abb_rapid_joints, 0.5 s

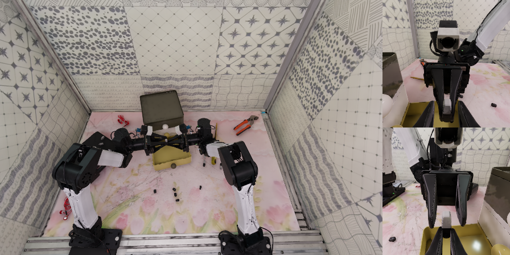R joints 23 128 77 39 -78 -13, 384 39 159, -19 98 -4, 98 19 -1, 11. L joints -13 113 49 65 65 -1, 381 58 179, 20 -98 2, -98 -20 2, 31. Camera -91 -79 908, 61 2 -79, 4 -100 1
T_ROB_R: MoveAbsJ [23.4,127.6,76.6,38.6,-77.9,-12.6], vmax, fine, tool0;
T_ROB_R: g_MoveTo 10.8;
T_ROB_L: MoveAbsJ [-13.3,112.8,48.9,64.6,65.2,-0.8], vmax, fine, tool0;
T_ROB_L: g_MoveTo 31.4;

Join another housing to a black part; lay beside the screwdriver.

T_ROB_R: MoveAbsJ [18.9,118.4,65.6,28.6,-65.8,-6.7], vmax, fine, tool0;
T_ROB_R: g_MoveTo 0.0;
T_ROB_L: MoveAbsJ [-4.9,97.8,37.7,50.3,59.1,-7.8], vmax, fine, tool0;
T_ROB_L: g_MoveTo 31.5;
